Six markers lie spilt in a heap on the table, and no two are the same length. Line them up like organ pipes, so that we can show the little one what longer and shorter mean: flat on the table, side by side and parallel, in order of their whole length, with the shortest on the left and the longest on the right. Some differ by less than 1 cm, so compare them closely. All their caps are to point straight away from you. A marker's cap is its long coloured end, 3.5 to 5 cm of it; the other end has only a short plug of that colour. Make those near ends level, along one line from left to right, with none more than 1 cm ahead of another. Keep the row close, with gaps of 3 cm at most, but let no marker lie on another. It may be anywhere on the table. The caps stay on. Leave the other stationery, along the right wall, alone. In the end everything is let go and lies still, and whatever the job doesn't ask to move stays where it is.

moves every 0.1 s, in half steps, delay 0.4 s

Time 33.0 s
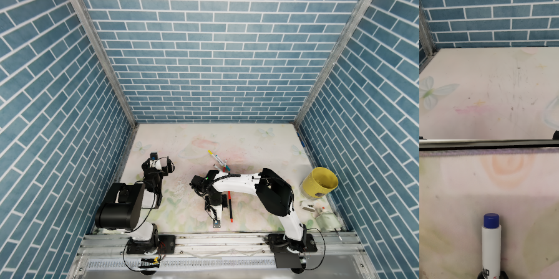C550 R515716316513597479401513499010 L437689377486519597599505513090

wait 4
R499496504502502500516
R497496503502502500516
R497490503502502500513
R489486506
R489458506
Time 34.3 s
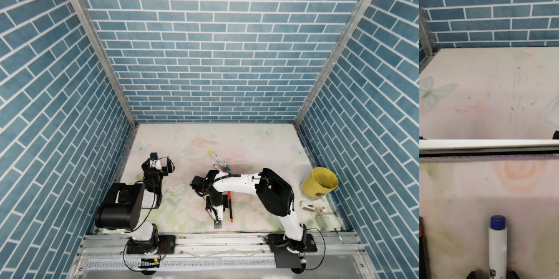C550 R517716315516596478401516498024 L437689377486519597599505513090

R508446575518514502500
R516472594523516499500
R515482601527516500500
R508488604526516502500
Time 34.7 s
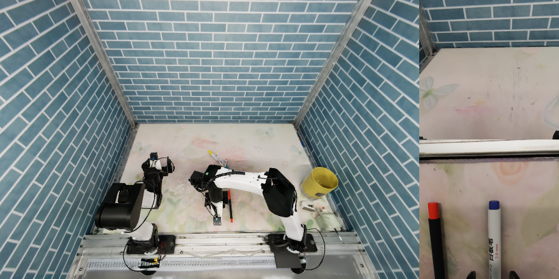C550 R515705317513597479401514499024 L437689377486519597599505513090

R506492606528516502500
R503496607528516502500
R505504608529516500500
R500508611528516502500
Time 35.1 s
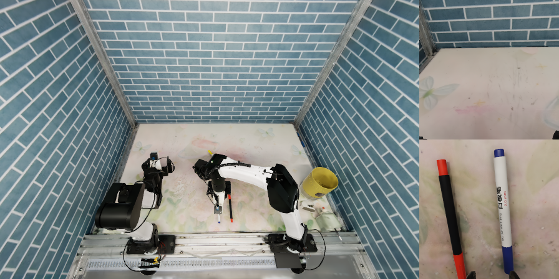C550 R518700330512598485401513510024 L437689377486519597599505513090

R500506615528516502500
R499504618530518504500
R499504618530518504500
R497504587524512503500
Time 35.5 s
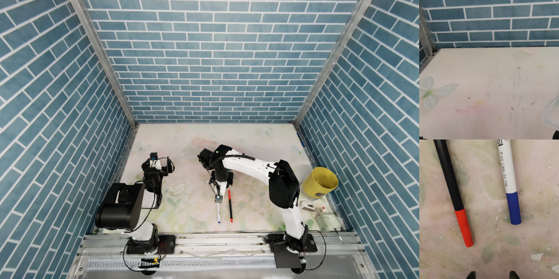C550 R520699341510599492402512518024 L437689377486519597599505513090

R494504583524512503500
R493504578521510505500
R492502582523512505500
R493504570520510504500
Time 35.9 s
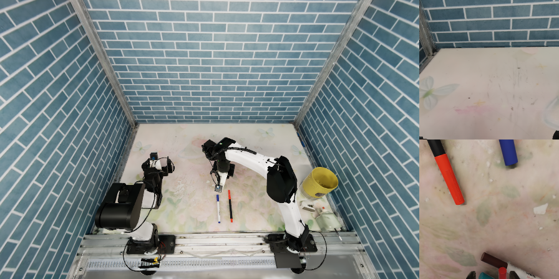C550 R523699356509600501405508529024 L437689377486519597599505513090

R494504564520510504500
R493504560518508504500
R491504559518508504500
R491502559518508504500
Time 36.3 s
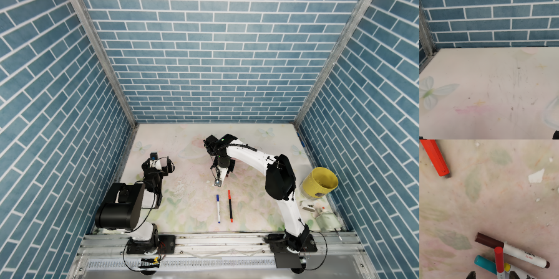C550 R523699363508600506406505533024 L437689377486519597599505513090

R492502558518508504500
R492502554516508501500
R492502554516508501500
R493504552516508503500
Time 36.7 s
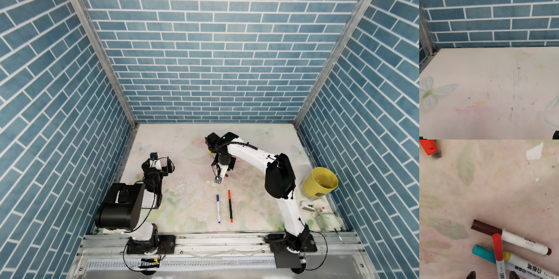C550 R524699367507599509406504535024 L437689377486519597599505513090

R495504544514506503500
R493504540514506503500
R492504535512504501500
R490504535512504501500
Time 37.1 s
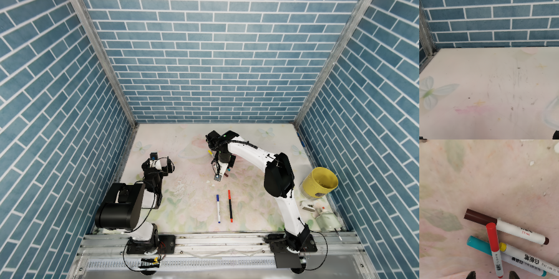C550 R524699369506599510407502536024 L437689377486519597599505513090

R491504533512504501500
R491504533512504501500
R494504527510504502500
R495500521508504502500
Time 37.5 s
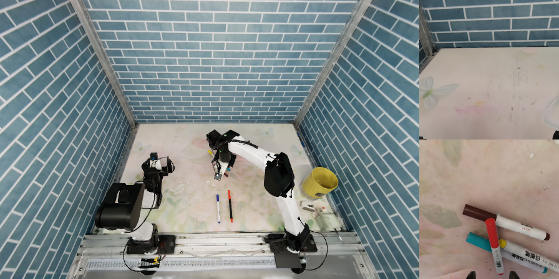C550 R524699371506599511407502537024 L437689377486519597599505513090

R497498514
R499498506
hold
hold
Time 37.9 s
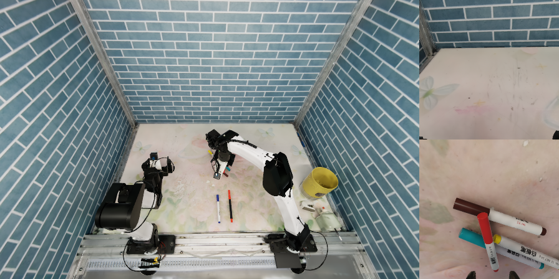C550 R523700374506599515408500538024 L437689377486519597599505513090

R501502496
hold
R501502496
R501502496
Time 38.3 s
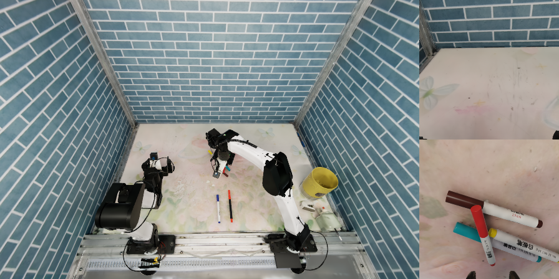C550 R523699375506598517408499539024 L437689377486519597599505513090

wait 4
R504500501492512507500
R507500504485524513500
R511498506480534518500
R508496508475540519500
R505496503473542521500
R501494496471542520500
R499496487474576517500
R495496485479612512500
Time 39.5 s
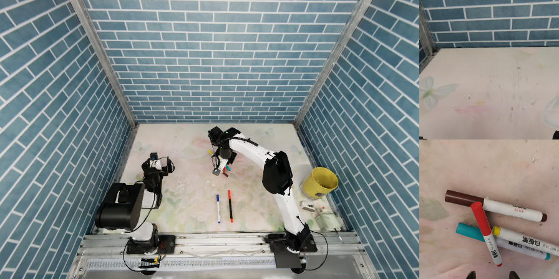C550 R525700377503599512413497549024 L437689377486519597599505513090

R493496484482640508500
R490496488484656507500
R492496492485664505500
R490496492485668505500
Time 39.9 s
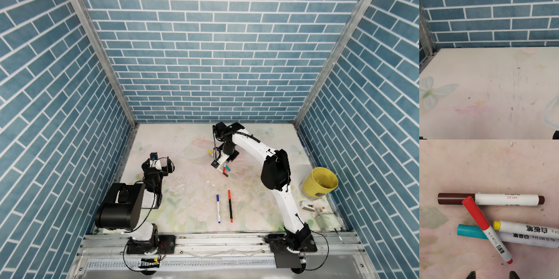C550 R527699379497600502431496572024 L437689377486519597599505513090

R491496494485670503500
R490496498487670503500
R490496498487670503500
R490496500489670504500
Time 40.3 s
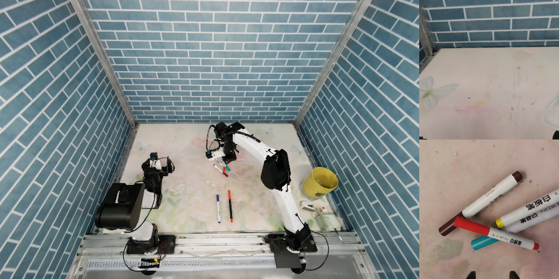C550 R527699378496600500496500600024 L437689377486519597599505513090

R490494500489672504500
R490494500489672502500
R490494500491644502500
R491496502493614503500
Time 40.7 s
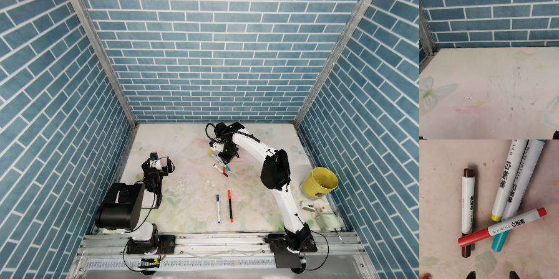C550 R527700377497600498569504572024 L437689377486519597599505513090

R491494502495572503500
R491494502497542503500
R491494502499522504500
R493496505501510504500
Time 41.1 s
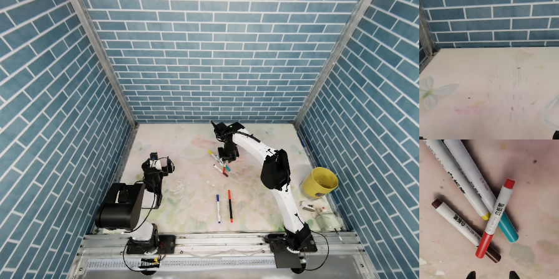C550 R526700377496600498600504497024 L437689377486519597599505513090

R493496505501506504500
R493496505
R492496507
R494496507
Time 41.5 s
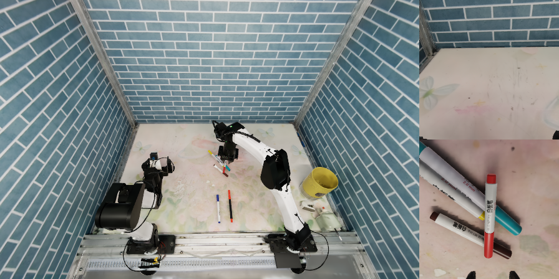C550 R526700377496600497598504481024 L437689377486519597599505513090

R496496507
R499500504
hold
hold
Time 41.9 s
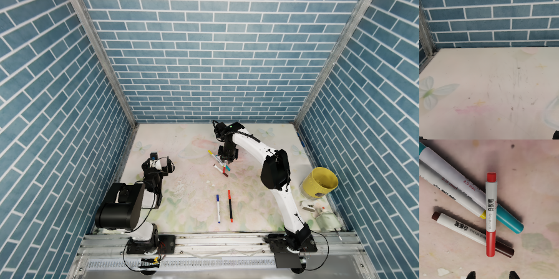C550 R526699377495600497598505479024 L437689377486519597599505513090

hold
hold
hold
R498522498495498495496
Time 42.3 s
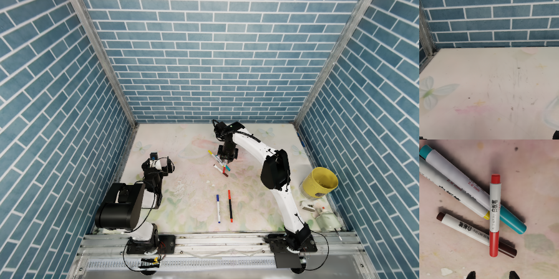C550 R525699377494600498598506479024 L437689377486519597599505513090

R497542495492500492500
R497542493490500492500
R500542490492500492500
R500530490495500497500
R500524492
R500526490
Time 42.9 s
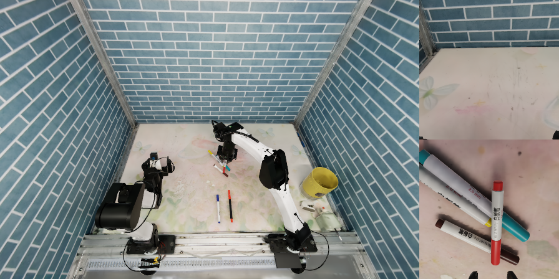C550 R525704378496600495598503478021 L437689377486519597599505513090

R498520491
R497516493
R497514495
R497514493
